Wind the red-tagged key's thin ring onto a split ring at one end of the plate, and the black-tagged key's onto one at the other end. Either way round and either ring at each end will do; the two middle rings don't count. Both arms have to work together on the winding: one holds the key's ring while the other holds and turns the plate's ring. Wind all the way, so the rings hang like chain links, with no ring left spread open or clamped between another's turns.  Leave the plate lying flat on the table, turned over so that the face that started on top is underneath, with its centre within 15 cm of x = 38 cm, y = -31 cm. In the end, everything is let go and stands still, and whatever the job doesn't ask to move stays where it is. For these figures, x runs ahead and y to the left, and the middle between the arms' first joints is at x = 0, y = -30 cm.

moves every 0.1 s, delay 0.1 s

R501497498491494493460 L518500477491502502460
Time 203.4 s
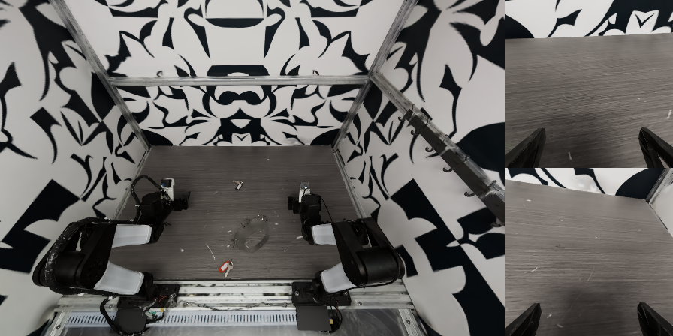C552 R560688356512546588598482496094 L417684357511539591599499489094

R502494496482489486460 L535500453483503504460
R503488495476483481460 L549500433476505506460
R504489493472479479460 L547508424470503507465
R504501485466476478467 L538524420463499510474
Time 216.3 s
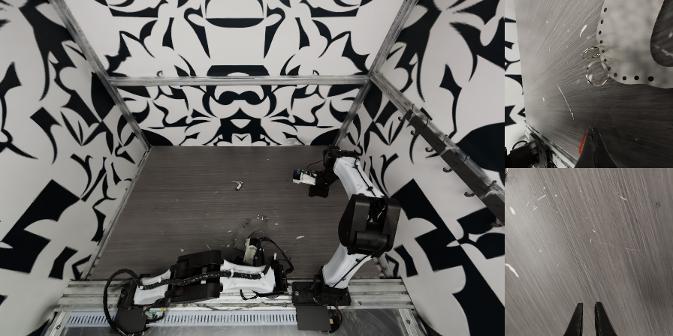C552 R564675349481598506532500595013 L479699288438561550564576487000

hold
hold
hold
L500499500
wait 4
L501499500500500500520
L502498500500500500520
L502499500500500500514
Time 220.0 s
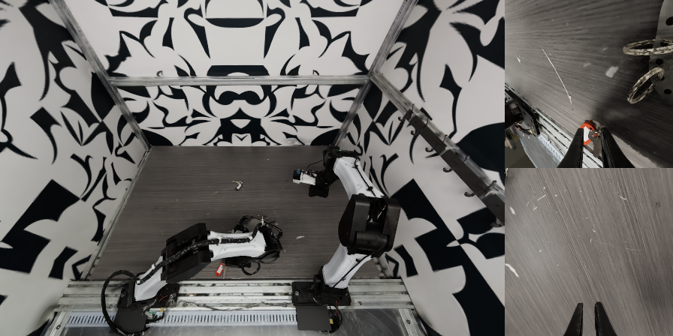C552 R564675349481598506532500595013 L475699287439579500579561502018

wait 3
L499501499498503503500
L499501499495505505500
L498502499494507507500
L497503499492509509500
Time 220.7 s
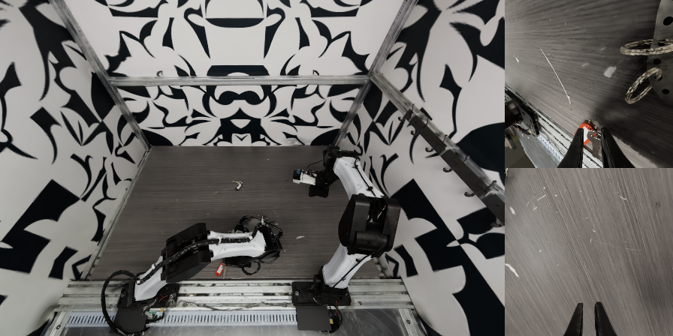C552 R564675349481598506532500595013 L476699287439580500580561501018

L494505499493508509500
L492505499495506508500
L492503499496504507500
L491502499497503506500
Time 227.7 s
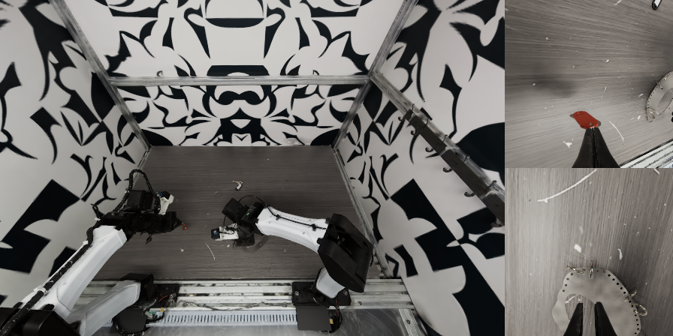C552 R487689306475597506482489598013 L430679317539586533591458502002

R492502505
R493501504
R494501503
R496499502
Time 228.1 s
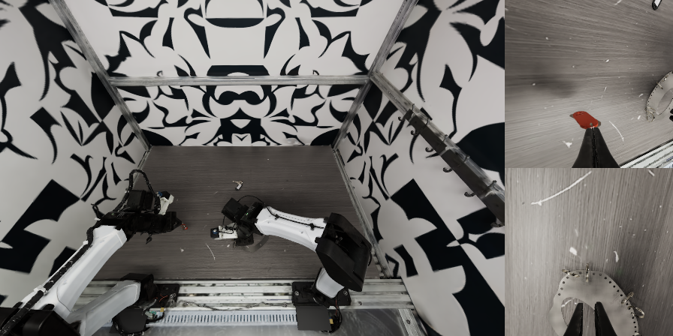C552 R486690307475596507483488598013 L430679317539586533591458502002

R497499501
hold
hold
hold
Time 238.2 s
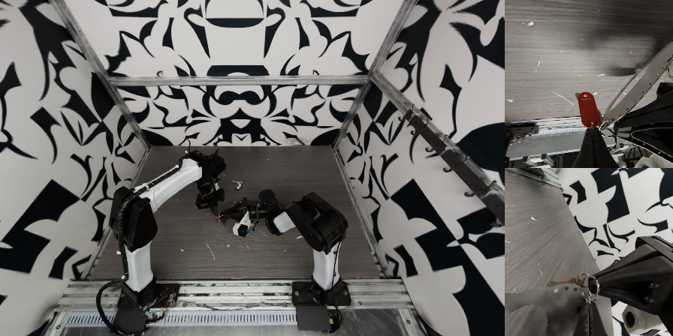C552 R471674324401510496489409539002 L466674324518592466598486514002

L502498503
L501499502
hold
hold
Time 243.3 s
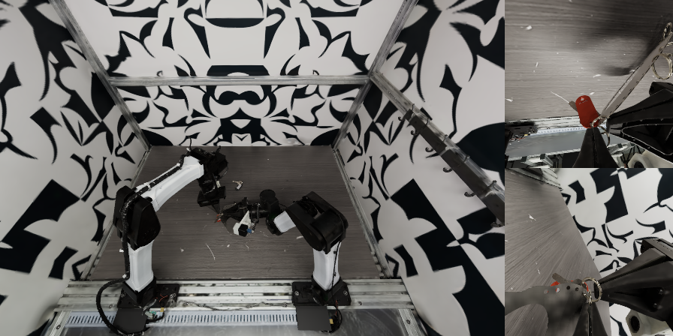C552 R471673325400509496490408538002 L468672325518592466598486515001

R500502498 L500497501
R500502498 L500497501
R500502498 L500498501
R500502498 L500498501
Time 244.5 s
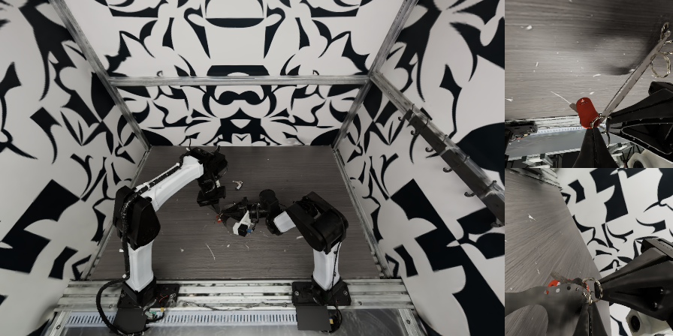C552 R471673325400509497490408538002 L468672325519592467598486515001

R502512494495498497499 L501493506513499499499
R502514493494498496499 L501494506510499500499
R503518492493498495499 L502498505507500500499
R503521490491497495499 L502498505507500500499
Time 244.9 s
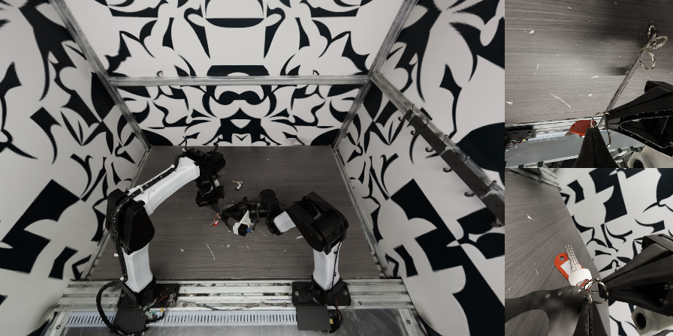C552 R471673325400509497491408538002 L467670326520594472598484515001

R503523489491497494499 L502498505507500500499
R503522489491497494499 L502498505507500500499
R503522490491497495499 L501498505506500500499
R503521490492497495499 L501497505505500499499
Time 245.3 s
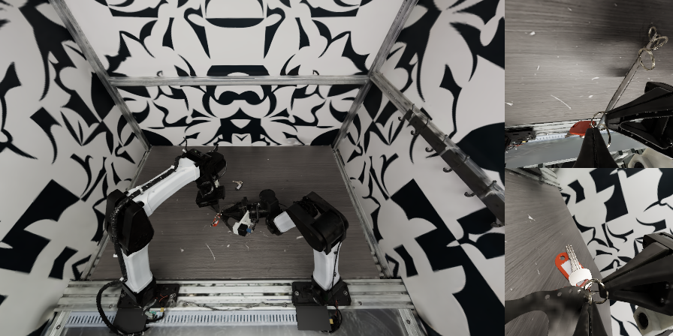C552 R471673325400509497490409539002 L467671326519595474598484514001

R503521490492497495499 L501497505504500499499
R503521490492497495499 L501497505503500499499
R503521489492497495499 L501498504
R503522489492497495499 L502498503
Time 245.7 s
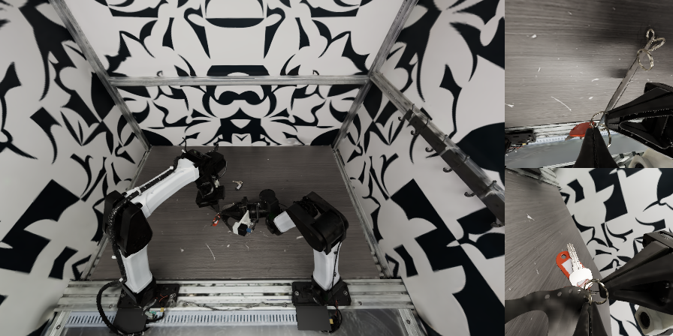C552 R471673325400509497491408539002 L467670326519595476598484514001

R503522489492497495499 L501498503
R503522488491496495499 L502499503
R503522488491496494499 L502499502
R503522488491496494499 L501499502
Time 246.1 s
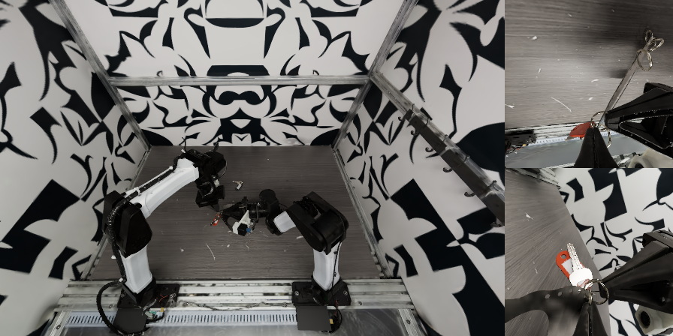C552 R471673326400509498491408539002 L467670326519595477598484514001

R503521488486496495499 L501499501508499500499
R504520488481497495499 L501499501515499500499
R504518488477498495499 L501499500521498501499
R504517489475498495499 L501499501523498502499
R504517490474499495499 L501501502523498502499
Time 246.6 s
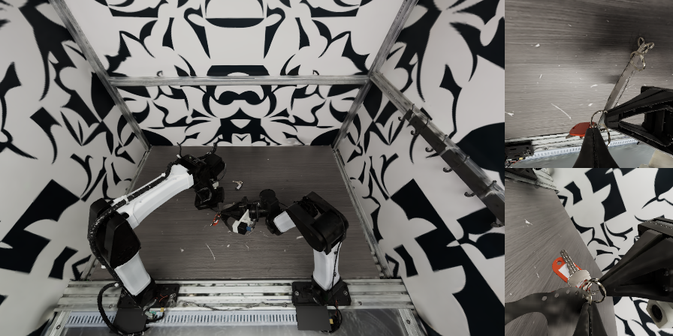C552 R471672325400508496491412546002 L467669326519598492598482512001

R504518492474500495499 L502503504523497502499
R504517494474501495499 L502504505523497503499
R505515496474502496499 L502504507524497503499
R505514498475503496499 L502504508525496503499
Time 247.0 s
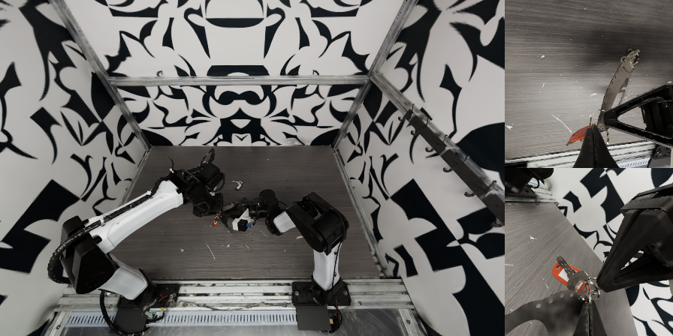C552 R471672323401508493490422561002 L467668323518597514598481508001

R505512500476504496499 L502504509526496503499
R504510501476504497499 L501504510527496504499
R504508502477505497499 L501504511527496504499
R505506503477505497499 L501504512527495504499
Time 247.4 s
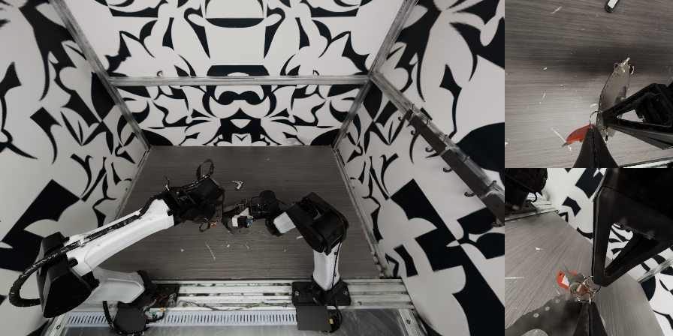C552 R471673322401508492489436576002 L467668322517592536598480504001

R505504504478506497499 L501503513528494504499
R504503505479506498499 L501503514529493504499
R504502505480506498499 L500502514529493504499
R503501505481505499499 L499501514529493503499
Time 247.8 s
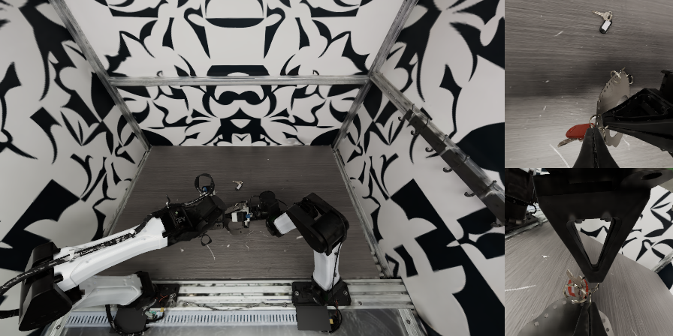C552 R471674321401509492489453588002 L468669321514581557598482500001

R503500504482505499499 L499500513530492503499
R503498504483505500499 L500499512530492502499
R503497504484505500499 L499499512530492503499
R502495504484504500499 L499497512531491502499
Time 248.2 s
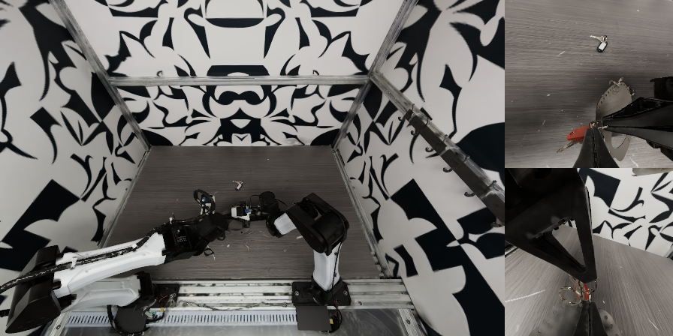C552 R472675321401511493490471595002 L468670320512566574599484498001

R502494503485504501499 L498496510531491502499
R502492502485504501499 L498495509531491502499
R502492502485503502499 L498495509531491502499
R502493501485503502499 L498495508531491502499
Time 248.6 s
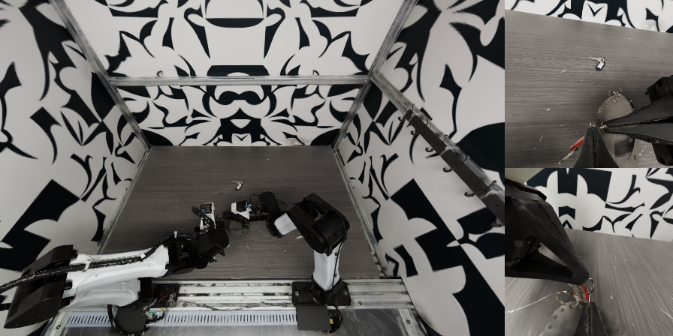C552 R472675322401512495494488599002 L468671320510545589599485497001

R501493500485502502499 L498495506531491502499
R501492500490501502499 L497495505522492502499
R501492499495500502499 L497494504515493501499
R501491498499499503499 L497494503508495500499
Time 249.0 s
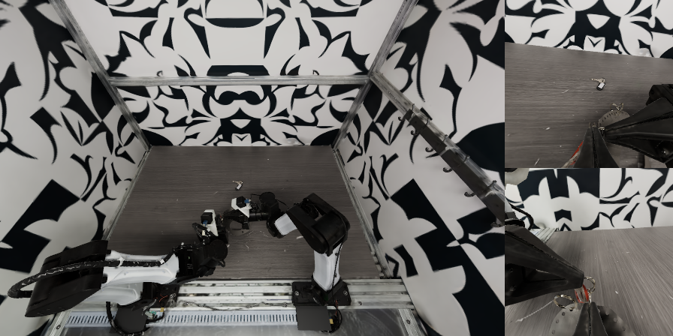C552 R472676323401512497498503600002 L468671322506523597599488497001

R501494497 L497497502506496500499
R501498496 L497501501504496501499
R501499496 L497503501503496501499
R501501496 L497505501502496502499
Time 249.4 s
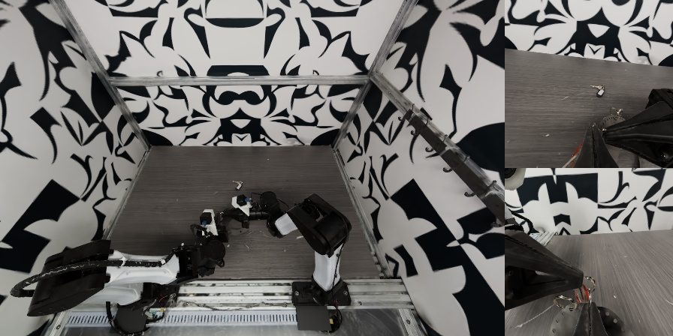C552 R472673324401510498499503600002 L468668322504518598599487498001

R501501496 L497505500501497502499
R501501496 L497505500500498503499
R501501496 L497504500500499503499
R501501496 L497504500500499503499
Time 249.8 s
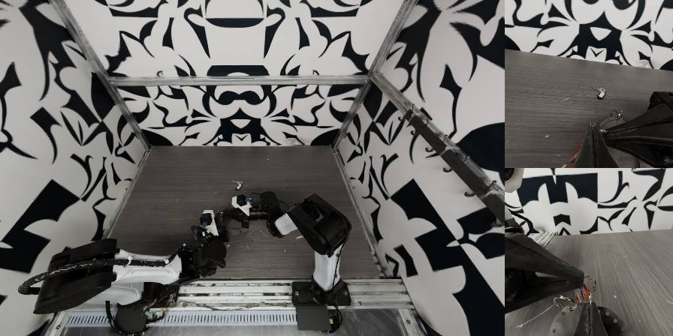C552 R472673324401510498499504600002 L468668322502516599599486500001

R501501496 L497504500499499503499
R501501496 L497504500
R501501496 L497504500
R501501496 L497504500499500503499
R501501496 L498504500
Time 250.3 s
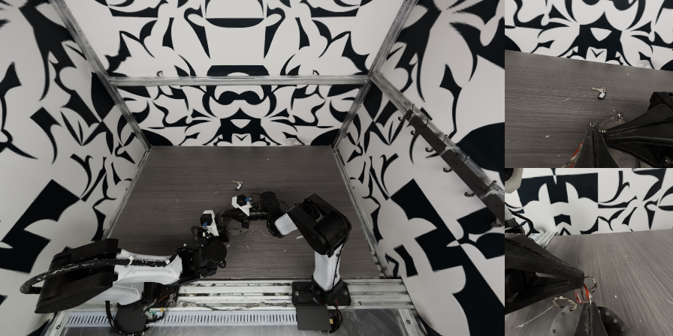C552 R472673323401510498498504600002 L468668322502516599599486500001

R501500497 L498504500
R501500497 L497503500
R501499498 L498502501
R500499498 L498502501
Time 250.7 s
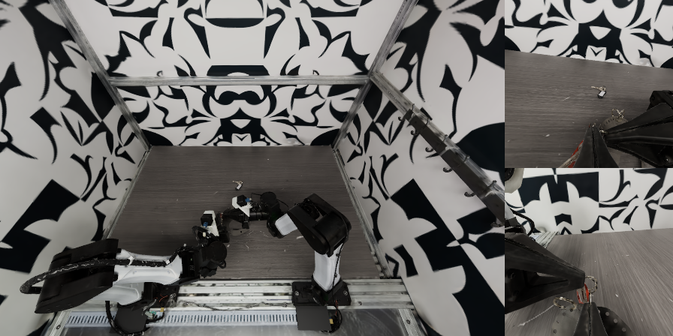C552 R472674323401510497498504600002 L468669322503517599599488499001

R500498499 L498501500
R500498499 L498501500
R500498499 L498501500
R500498499 L498501500
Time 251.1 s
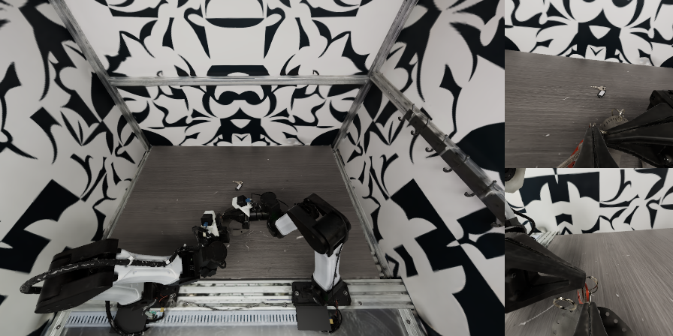C552 R472674323401510497497504600002 L469669322503517599599488499001

R500498499
hold
L498501500
L498501500
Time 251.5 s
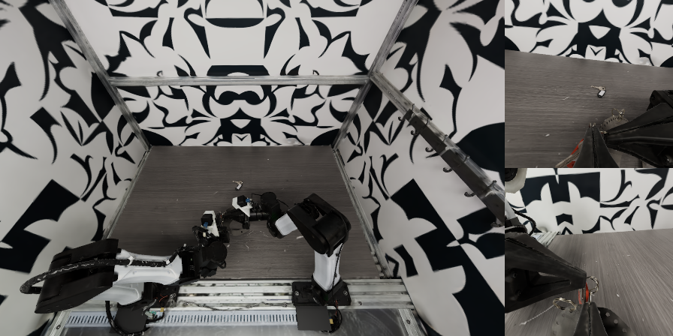C552 R472674323401510497497504600002 L469669322503517599599488499001

hold
hold
hold
hold
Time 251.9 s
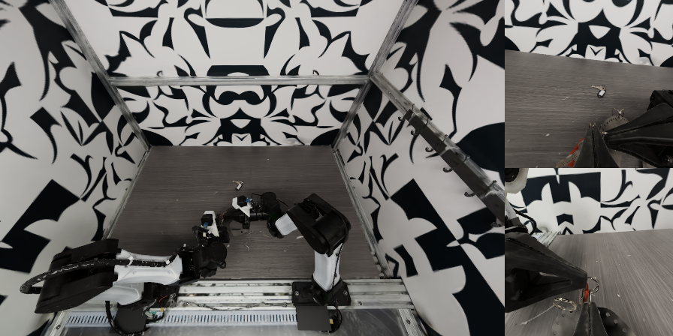C552 R472674322401510496497504600002 L469669322503517598599488499001

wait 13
R501499501 L499500500
R502498501 L498501499
R502498501 L498501499
R502498501 L498501499
R502498501 L498501499
R502498501 L498501499
R502498501 L498501499
R502498501 L498500500
R502498501
R502498502 L498500500
R501499502 L498500500
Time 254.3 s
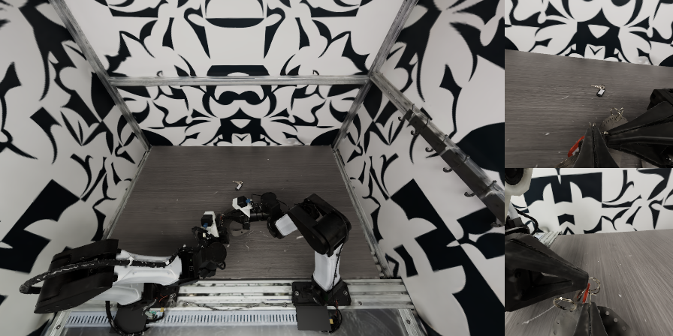C552 R473674322401510495496504600002 L469669321504517598599488498001

L498500500
L498501500
L498500500
L498500500
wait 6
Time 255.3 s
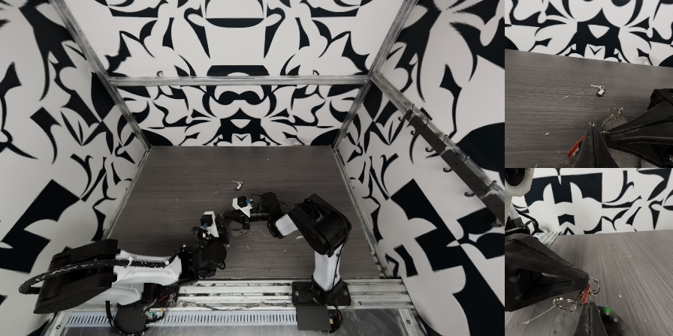C552 R473674322401510495496504600002 L469669321504517598599488498001

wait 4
L500499500
R499500501 L501499498
hold
hold
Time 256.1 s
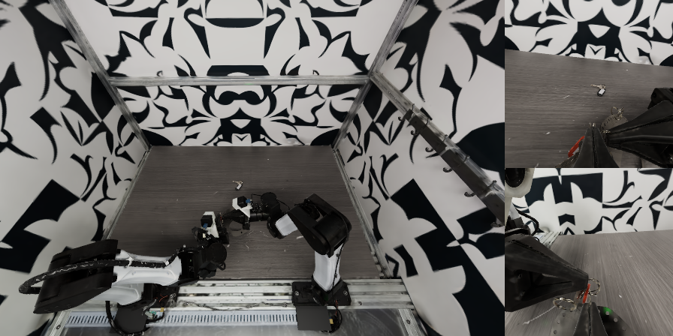C552 R472674321401510495495504600002 L468670321503517598599488499001

L502499500
R500499502 L502499501
R500500502 L502499501
R500500502 L502499501
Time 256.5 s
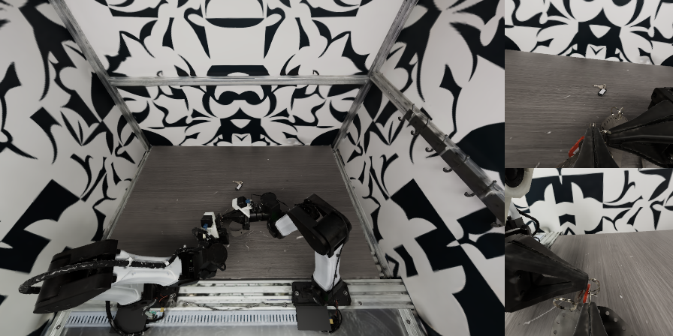C552 R472673321401510495495504600002 L468669321503517599599489499001

R500500502 L502499501
L502499501
L502500500
L502500500
L502500500
L502500500
L502500500
hold
L502500500
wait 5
L501500500
R500499501 L500500499500500500499
hold
hold
hold
hold
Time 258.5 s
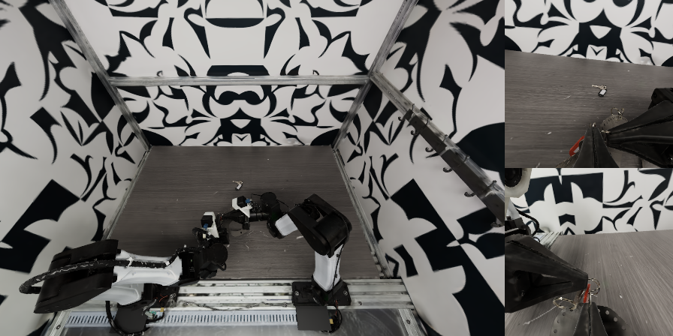C552 R472673321401510495495504600002 L468669321502517599599489500001

hold
hold
L500500499500500500514
L500500499500500500513
L501500499500500501510
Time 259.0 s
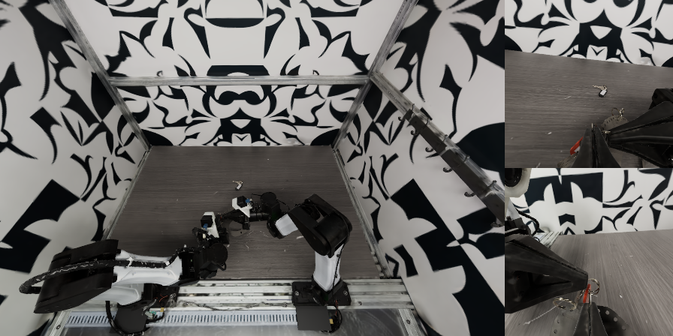C552 R472673321401510495496505600002 L468669321501516599599489501008

L504501499
R499498499 L505501499499503499500
R499499499 L505501499499503499500
R499499499 L505500497499503499500
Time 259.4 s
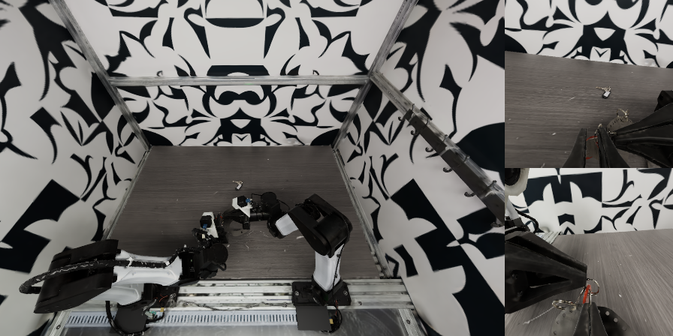C552 R473673322401510495496505600002 L467669321499516599599490502013

L505500494
L504499491
L504498489
R499499501512498501499 L502495493489502498500
R499500502523497501499 L499493497478502498500
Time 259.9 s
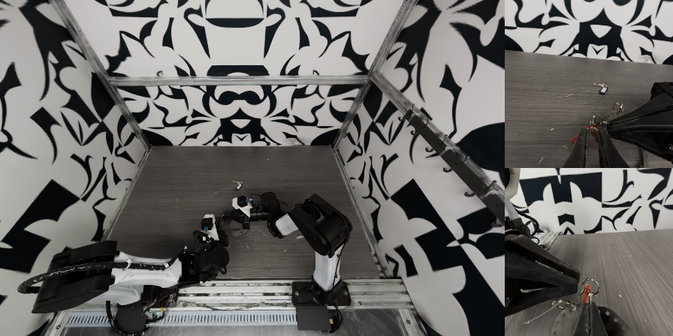C552 R473673322401510495496504600002 L468670319502518598600490500013

R498500503533497502499 L498494499468503498500
R498500503538496502499 L493506498462505502500
R498500504540496502499 L488521496457507507500
R498501504541496501499 L488526492455508507500
